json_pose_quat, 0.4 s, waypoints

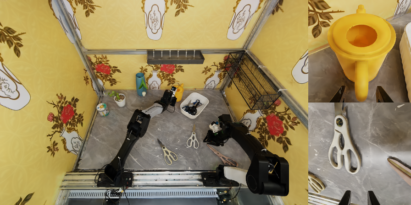R 202 -262 86, 10 35 -93, -26 -89 -37, 20. L 586 -84 79, 73 -48 -48, -55 -84 0, 38. Camera -126 69 888, 63 1 -77, 0 -100 -1
{"right": {"position": [0.202, -0.262, 0.086], "rotation": [0.186, -0.972, 0.139, -0.025], "gripper": 0.020}, "left": {"position": [0.586, -0.084, 0.079], "rotation": [0.144, 0.825, -0.248, 0.487], "gripper": 0.038}}

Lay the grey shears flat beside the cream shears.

{"left": {"position": [0.593, -0.089, 0.067], "rotation": [0.141, 0.830, -0.247, 0.480]}}
